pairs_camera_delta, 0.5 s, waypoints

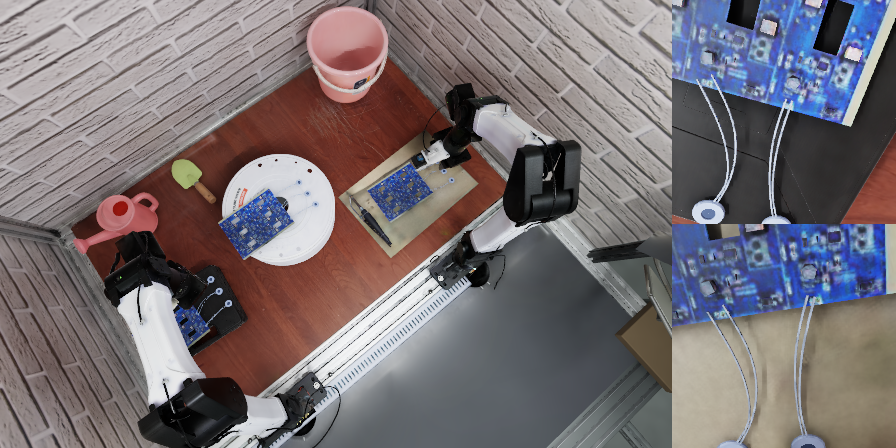R 299 -183 930, -8 26 96, -42 -89 20, 35. L -346 155 777, -6 28 96, -83 -54 10, 36. Camera 918, 0 -22 -98

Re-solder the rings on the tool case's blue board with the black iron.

R: position x=+1 y=+0 z=+0 rotation rx=-0.1 ry=+0.3 rz=+0.3 grip=+1 | L: position x=+4 y=-1 z=-2 rotation rx=-0.5 ry=+0.5 rz=+0.6 grip=+1
